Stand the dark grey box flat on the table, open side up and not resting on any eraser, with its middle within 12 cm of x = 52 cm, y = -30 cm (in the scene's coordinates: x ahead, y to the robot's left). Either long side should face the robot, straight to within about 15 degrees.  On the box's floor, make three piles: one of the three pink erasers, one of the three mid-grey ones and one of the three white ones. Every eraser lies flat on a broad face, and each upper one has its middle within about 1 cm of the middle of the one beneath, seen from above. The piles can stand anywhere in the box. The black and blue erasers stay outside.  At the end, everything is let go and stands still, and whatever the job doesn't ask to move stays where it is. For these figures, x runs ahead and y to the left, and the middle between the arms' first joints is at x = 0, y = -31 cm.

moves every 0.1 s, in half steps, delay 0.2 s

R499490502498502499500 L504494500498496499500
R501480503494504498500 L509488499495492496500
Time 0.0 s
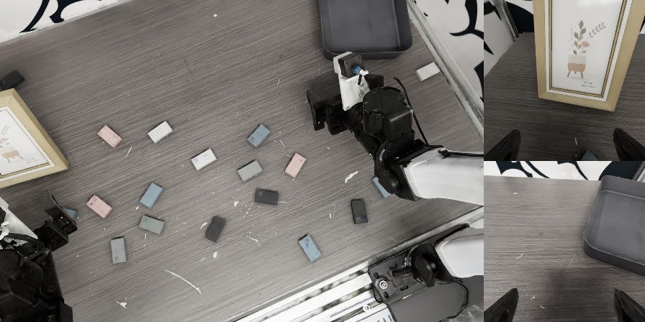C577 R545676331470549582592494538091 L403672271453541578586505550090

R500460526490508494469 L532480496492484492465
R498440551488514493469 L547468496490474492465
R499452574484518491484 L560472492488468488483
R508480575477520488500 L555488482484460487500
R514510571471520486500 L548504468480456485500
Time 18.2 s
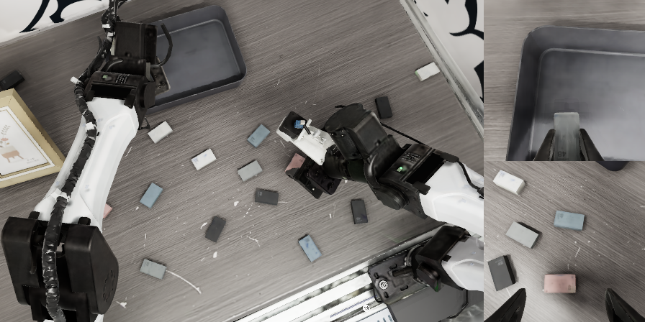C577 R528676294452582531553499585075 L449681336477584550592501539021

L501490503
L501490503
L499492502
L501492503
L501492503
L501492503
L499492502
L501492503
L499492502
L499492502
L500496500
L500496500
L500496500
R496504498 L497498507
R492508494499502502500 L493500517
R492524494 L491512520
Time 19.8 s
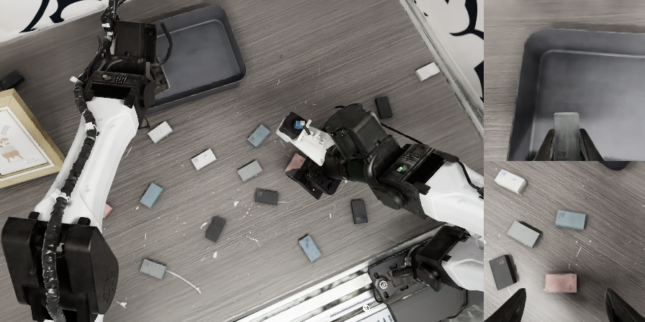C577 R528676294452583530553499585075 L449680336477583550592501539021

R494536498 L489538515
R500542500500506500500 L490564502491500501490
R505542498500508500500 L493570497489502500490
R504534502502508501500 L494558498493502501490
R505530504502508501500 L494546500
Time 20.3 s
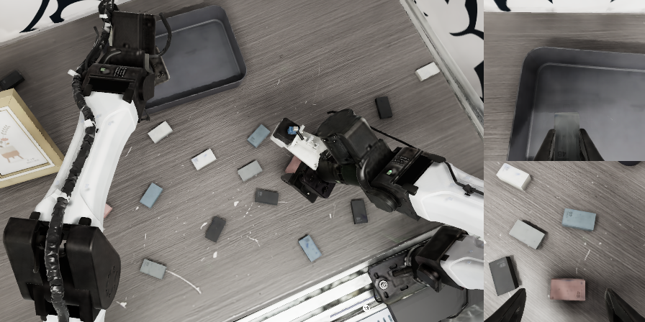C577 R526680292452583528551500586075 L449677340478582553592499539021

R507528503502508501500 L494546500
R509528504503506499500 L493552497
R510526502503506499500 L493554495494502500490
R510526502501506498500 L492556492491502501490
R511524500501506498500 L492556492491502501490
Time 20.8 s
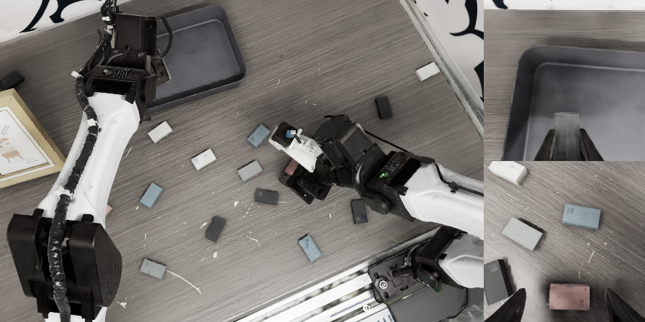C577 R525684293451582529552500586075 L449679340478581554592499539021

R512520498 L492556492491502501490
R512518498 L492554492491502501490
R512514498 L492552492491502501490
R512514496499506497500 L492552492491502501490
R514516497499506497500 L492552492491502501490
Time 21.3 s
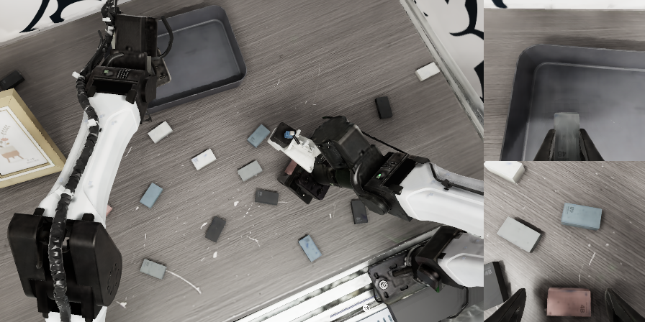C577 R525686293451582530552500586075 L449679340478581554592499539021

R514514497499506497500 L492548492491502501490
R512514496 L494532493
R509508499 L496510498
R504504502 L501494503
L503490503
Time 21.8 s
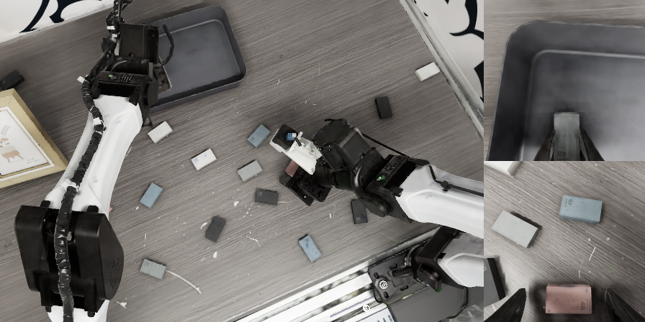C577 R526687292452582530553500585075 L448687339477583550592501539021

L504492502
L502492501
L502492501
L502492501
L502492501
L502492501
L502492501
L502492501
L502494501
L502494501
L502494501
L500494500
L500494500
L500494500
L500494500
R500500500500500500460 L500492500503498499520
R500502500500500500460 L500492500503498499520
